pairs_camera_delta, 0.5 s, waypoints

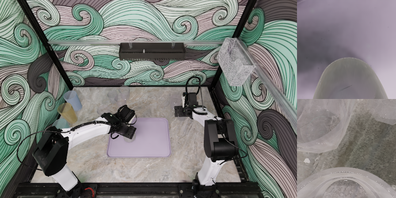R 228 79 985, -3 8 100, 100 -5 3, 96. L -120 192 882, 16 35 92, 92 30 -27, 64. Camera 877, -1 -65 -76

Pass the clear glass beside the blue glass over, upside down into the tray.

R: position x=+0 y=-1 z=+1 rotation rx=+0.1 ry=+0.0 rz=+0.0 grip=-29 | L: position x=-1 y=+1 z=+1 rotation rx=-0.5 ry=-0.1 rz=+0.1 grip=+33
